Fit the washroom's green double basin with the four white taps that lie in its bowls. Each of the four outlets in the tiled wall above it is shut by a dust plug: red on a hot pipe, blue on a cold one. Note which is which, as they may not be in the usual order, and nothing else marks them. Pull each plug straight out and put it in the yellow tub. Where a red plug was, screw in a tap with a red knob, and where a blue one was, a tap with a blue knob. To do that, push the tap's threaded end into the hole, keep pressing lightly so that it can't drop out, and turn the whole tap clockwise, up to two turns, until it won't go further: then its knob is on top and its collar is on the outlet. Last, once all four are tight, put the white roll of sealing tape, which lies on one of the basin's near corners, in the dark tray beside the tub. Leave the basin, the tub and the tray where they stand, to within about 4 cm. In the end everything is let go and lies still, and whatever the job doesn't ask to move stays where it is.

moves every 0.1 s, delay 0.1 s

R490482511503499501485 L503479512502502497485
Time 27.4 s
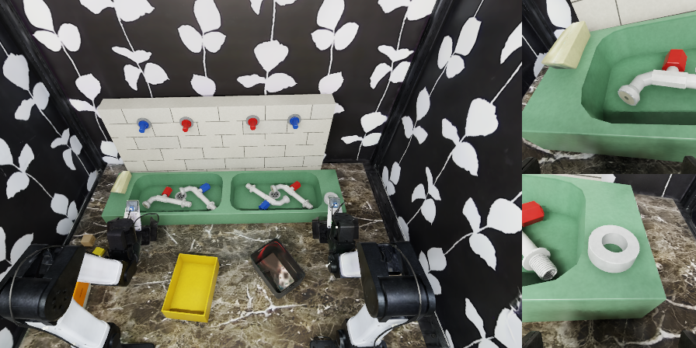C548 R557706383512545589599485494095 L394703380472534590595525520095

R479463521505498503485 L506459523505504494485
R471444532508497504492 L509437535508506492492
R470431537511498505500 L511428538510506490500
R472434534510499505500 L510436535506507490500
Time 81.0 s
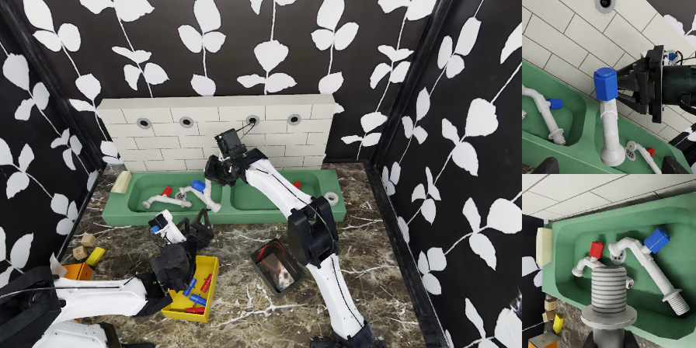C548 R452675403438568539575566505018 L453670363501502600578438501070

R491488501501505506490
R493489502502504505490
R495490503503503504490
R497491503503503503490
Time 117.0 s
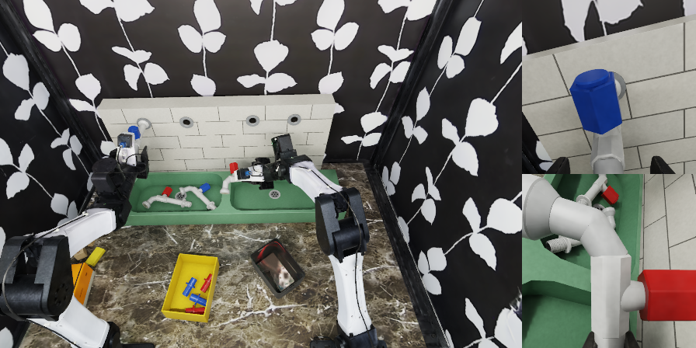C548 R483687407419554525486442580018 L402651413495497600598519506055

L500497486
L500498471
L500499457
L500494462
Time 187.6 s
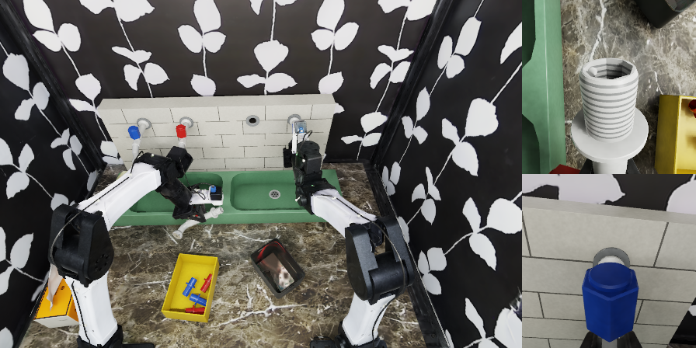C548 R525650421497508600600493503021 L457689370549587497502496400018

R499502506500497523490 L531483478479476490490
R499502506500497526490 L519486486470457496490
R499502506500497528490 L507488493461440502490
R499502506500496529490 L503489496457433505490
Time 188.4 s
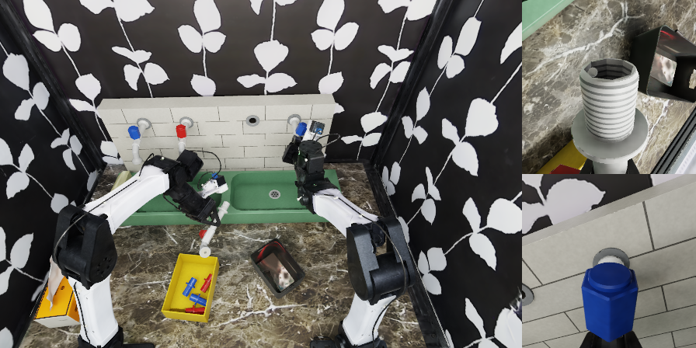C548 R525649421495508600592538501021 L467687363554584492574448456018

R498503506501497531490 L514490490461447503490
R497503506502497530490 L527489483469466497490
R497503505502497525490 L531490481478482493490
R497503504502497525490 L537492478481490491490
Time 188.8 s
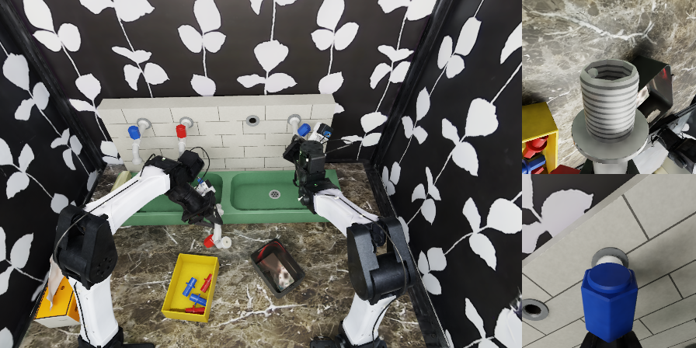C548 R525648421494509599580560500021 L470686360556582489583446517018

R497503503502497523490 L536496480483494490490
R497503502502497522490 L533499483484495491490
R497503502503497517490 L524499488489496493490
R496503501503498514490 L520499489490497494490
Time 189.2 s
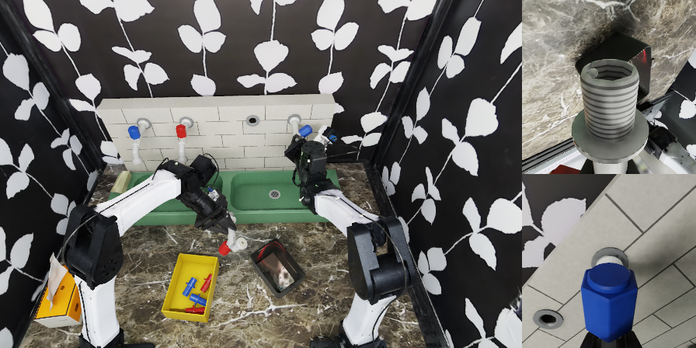C548 R525648421493508599566575499021 L481685355562575479577444529018

R496502501502498513490 L517499490491498494490
R496502500502498512490 L517501490491498495490
R496502499502498510490 L516502491492499495490
R497502499502498509490 L514501491493499496490
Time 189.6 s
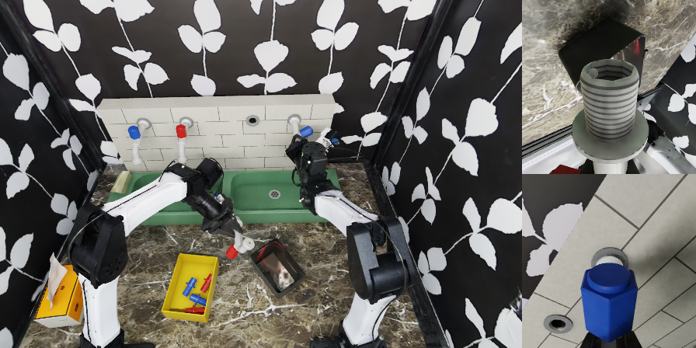C548 R526647421492507599557582499021 L485685352566571474575444535018

R497502499502498508490 L512500492493499496490
R496502498502498507490 L511500492494499496490
R497502498502498506490 L510500493495499496490
R497502496502498511490 L507500494496499497490
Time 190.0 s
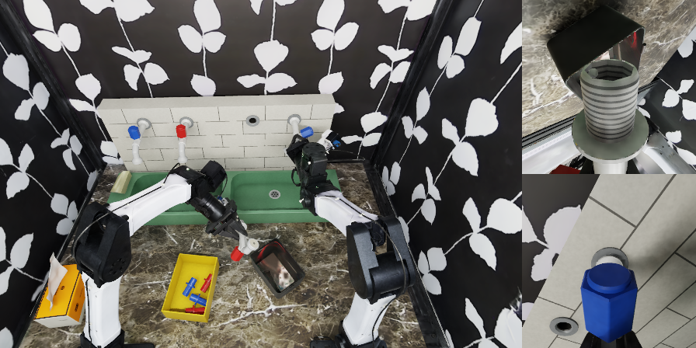C548 R526647421492506599551586499021 L488685351568568471573444539018

R496501494502498516490 L505499496497499498490
R496501494502498514490 L504499497
R496501495501498509490 L503500497
R497501495501498505490 L503499497
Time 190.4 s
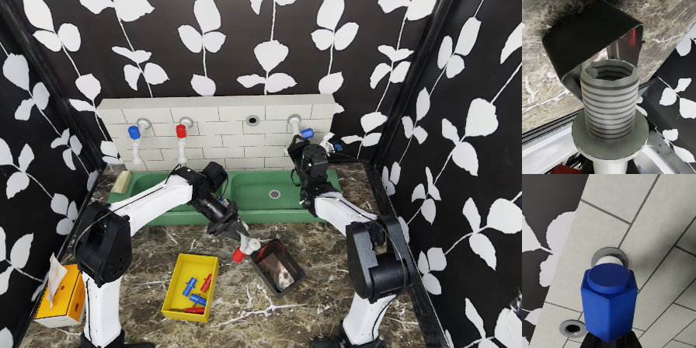C548 R526647421492505600541591499021 L489685350568566470572444540018

R497501495501498502490 L503499497
R497501495 L502499498
R496501495 L501498499
R497501495
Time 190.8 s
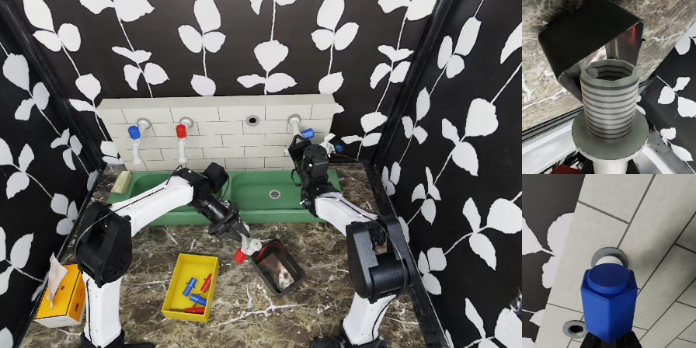C548 R526647421491505599538592499021 L490686349569565469572444541018

R498500496
R498500496
R498500496
R498500496
R498500496
R498500496
R498500496
R498500496
R498500496
R498500496500500500540
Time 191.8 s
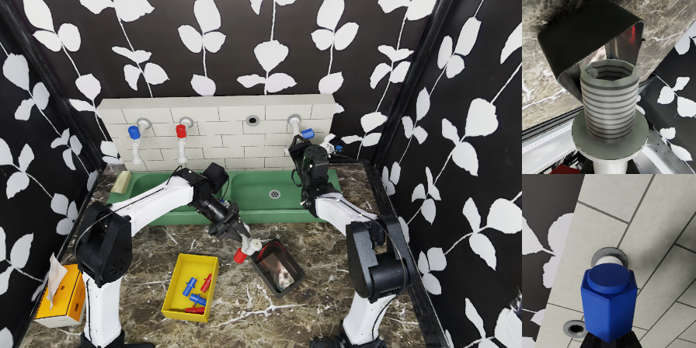C548 R526647421491504599538593500021 L490686349569565469572444541018

R498500496500500500540
R498501496500500500540
R498501496499500499537
R499500497499500499531
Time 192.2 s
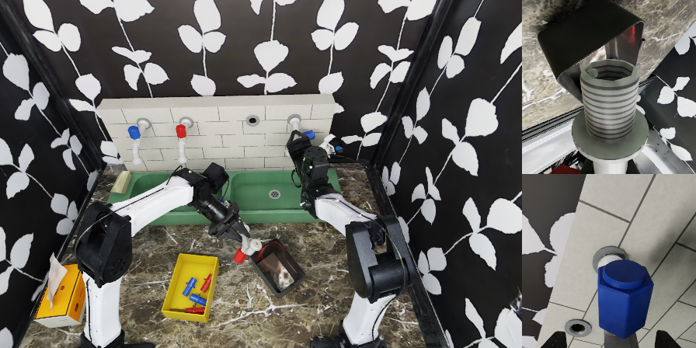C548 R526648421490503599537593501071 L490686349569565469572444541018

R500498498499500500514
R501499498
R501502499
R501504500
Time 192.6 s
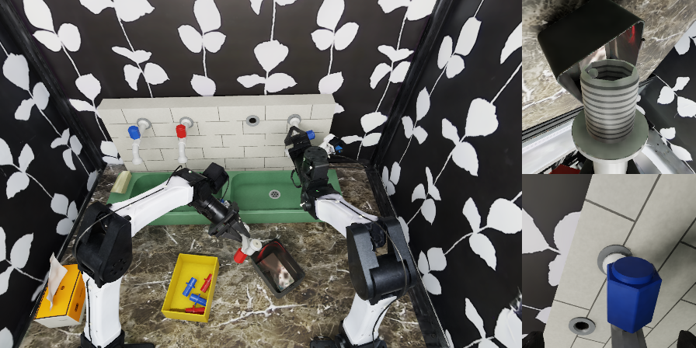C548 R526646420490502599537593502093 L490686349569565469572444541018

R499507497499503493500
R498508494500505486500
R497508491501507481500
R499504490503508478500
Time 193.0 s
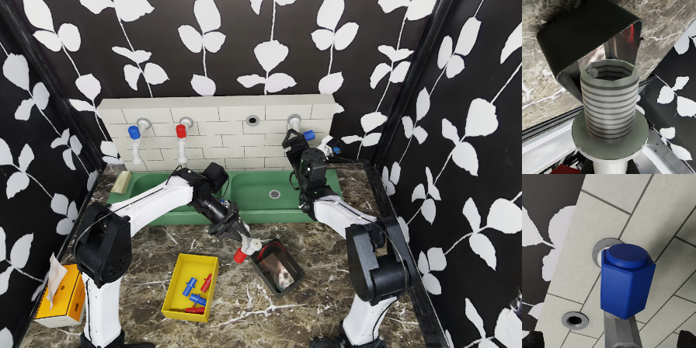C548 R524649419490505599543590500093 L490685349569565469571443541018

R503498493505507460500
R506493497507505444500
R507490500507503430500
R506491500507502423500
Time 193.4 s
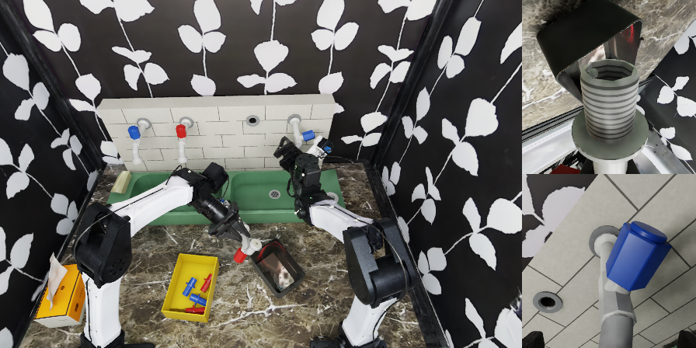C548 R522652416495505600573568501093 L490685349569565469571443541018

R505492500506502420500
R504492500506501418500
R503493500506501418500
R503493500506500417500
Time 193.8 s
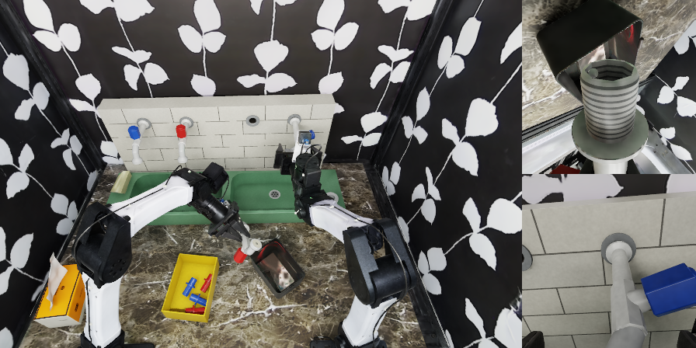C548 R523654416495503600600499505093 L490685349569565469571443541018

R502493500506500417500
R502494500505501417500
R506492500505501436500
R508491501504501456500
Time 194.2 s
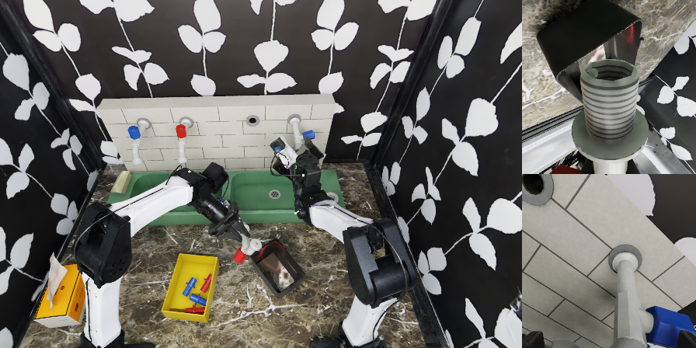C548 R524655416493503600570429507093 L490685349569565469571443541018

R511490501504501471500
R511489501504501480500
R511490501503501487500
R508492501503500469482
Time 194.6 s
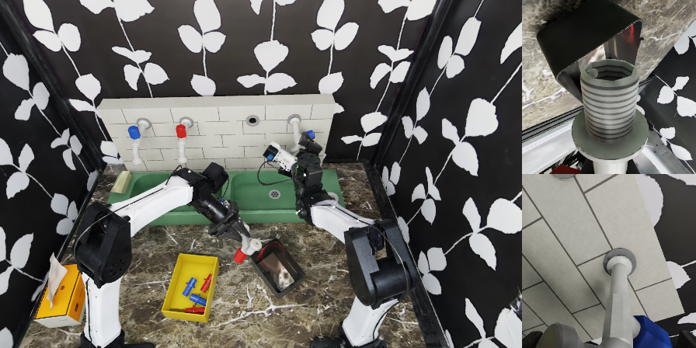C548 R526654416493502600545411505093 L490685349569565469571443541018

R504494501503499449482
R503496501503499432467
R503496501503500424476
R502497501503500443471
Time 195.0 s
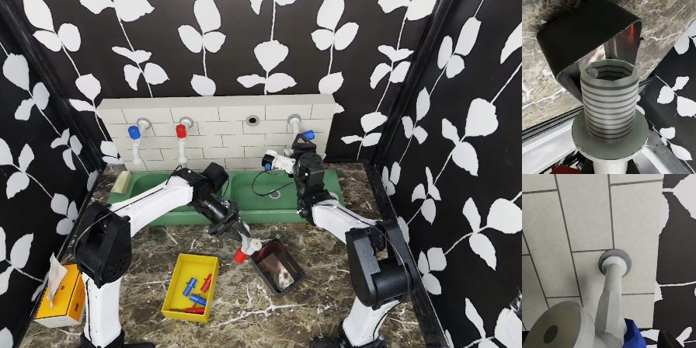C548 R528654416492503600501400503060 L490685349569565469571443541018

R501498501503500464483
R501497501502500482460
R502497501502500491463
R502497501502500496480
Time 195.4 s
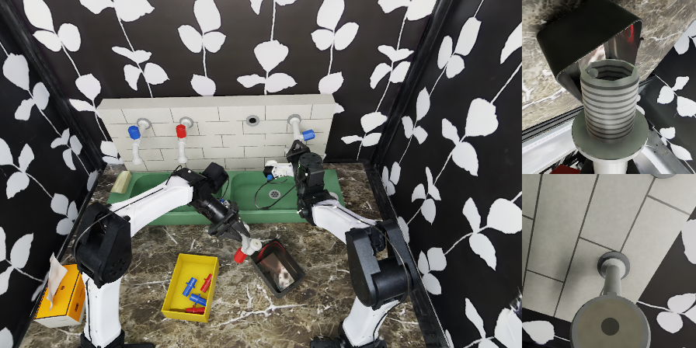C548 R529653416492504600464407501021 L490685349569565469571443541018

R502498501502500498481
R502497501502500499481
R502498501502500499481
R501497501501500523490
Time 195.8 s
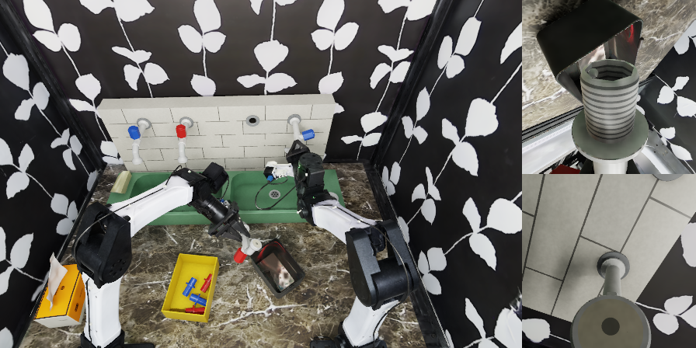C548 R529653416492504600461408500020 L490685349569565469571443541018

R501497501500501547490
R501497502500501567490
R501498502499501577490
R501498502499501583490
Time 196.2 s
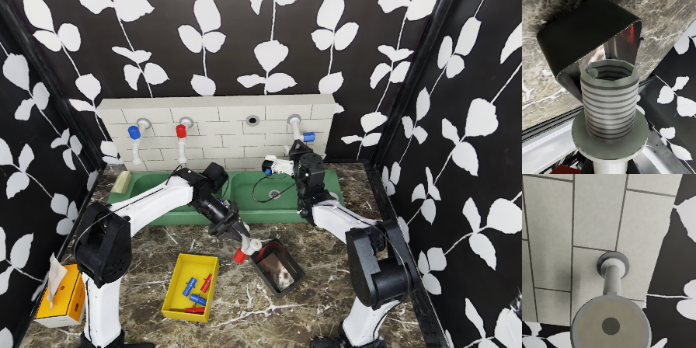C548 R528653416491502600498400502020 L490685349569565469571443541018

R502499502498502585490
R503500502497502587490
R504501502497502587490
R504502502496503588490
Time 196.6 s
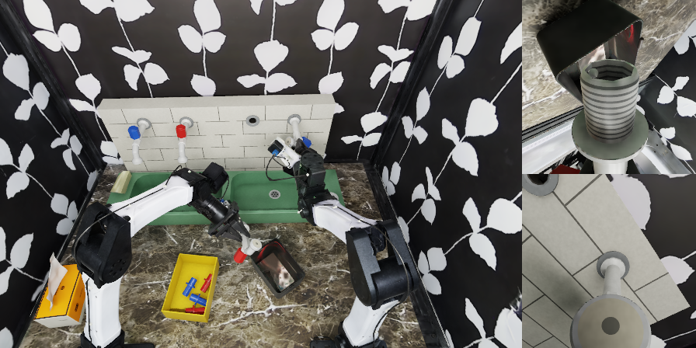C548 R525652416491499600568427505020 L490685349569565469571443541018

R503503502496502588490
R504504502495502587490
R503505501495502587490
R502506501494502587490
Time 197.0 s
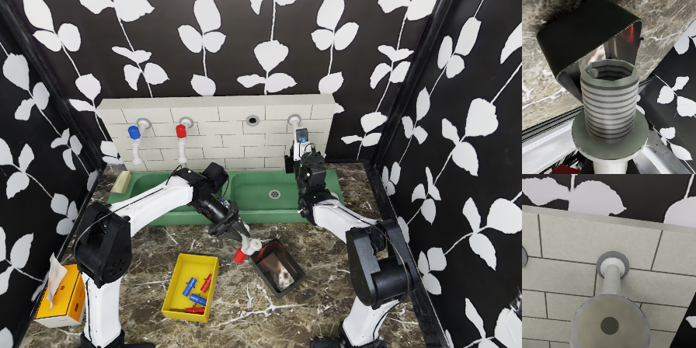C548 R525649417494497600600500506020 L490685349569565469571443541018

R502506501494501587490
R501507501494501587490
R500507501494500587490
R499507501495500564490
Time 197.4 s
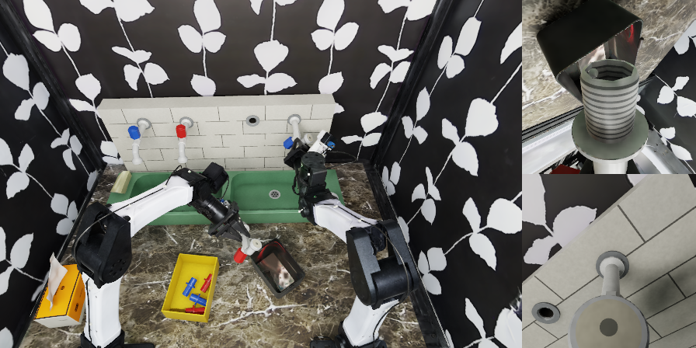C548 R526647417497499600570572503020 L490685349569565469571443541018

R499506501496500541490
R498506501496500522490
R498506501496500513490
R497506500496500508490
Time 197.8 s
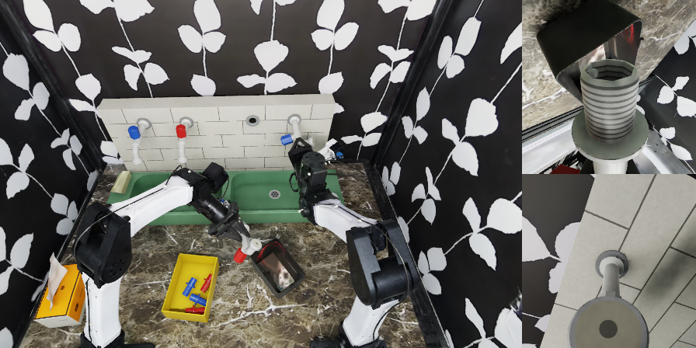C548 R527647417497500600536593501020 L490685349569565469571443541018

R497506500497501505490
R498506501497501504490
R498506501497500503490
R497506500497500503490
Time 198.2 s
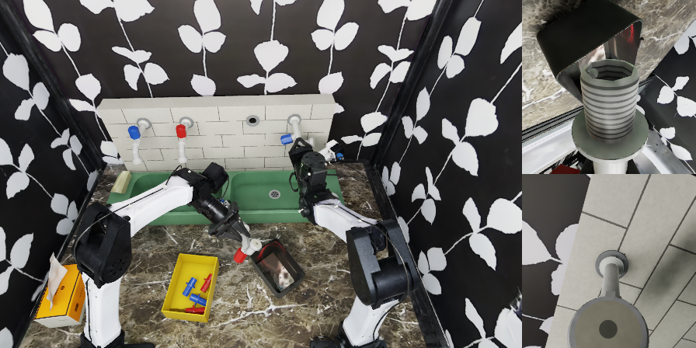C548 R528647417497500600533595501020 L490685349569565469571443541018

R497506500497501502490
R498506500497501502490
R498506501497501502490
R497506500497500502490
R497506500497500502540
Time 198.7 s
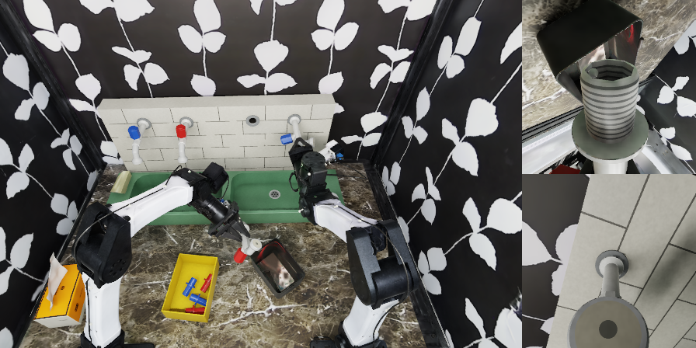C548 R528647417497500600532595501020 L490685349569565469571443541018

R498506501497501502540
R498506500497501501540
R498505501497501500537
R500503501498501500531
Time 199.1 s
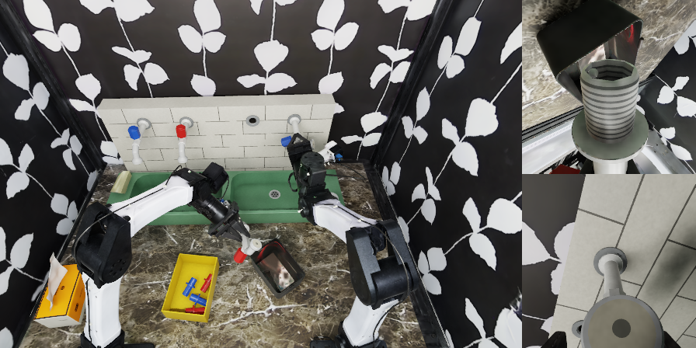C548 R527647417497502600530595499071 L490685349569565469571443541018

R501501501499501500515
R501499501
R501498501
R500497501
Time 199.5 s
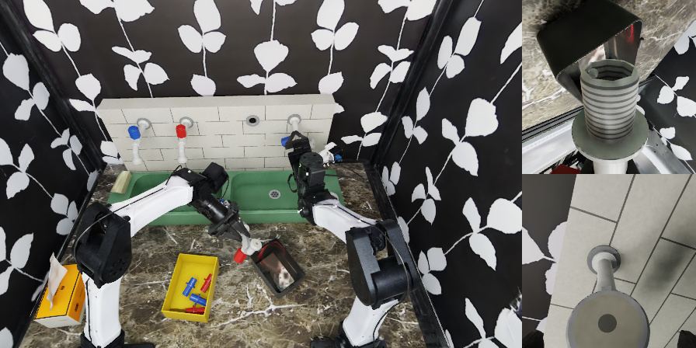C548 R527649417498504600530595497094 L490685349569565469571443541018

R506496501501500492500
R511494500501500486500
R511494500501500486500
R508494499502500466500
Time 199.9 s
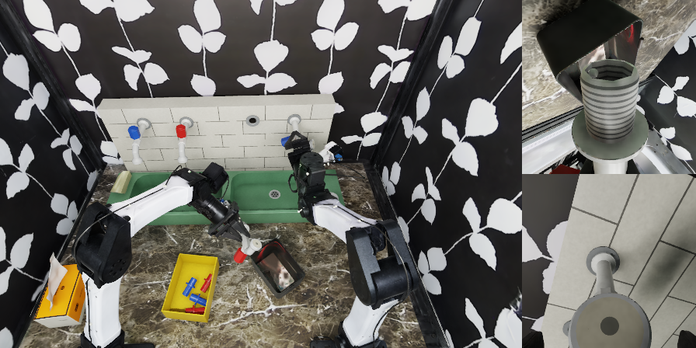C548 R528649417499504600536593497094 L490685349569565469571443541018

R504493498502499446500
R501493498502498428500
R501493498502498420500
R501492498503498415500
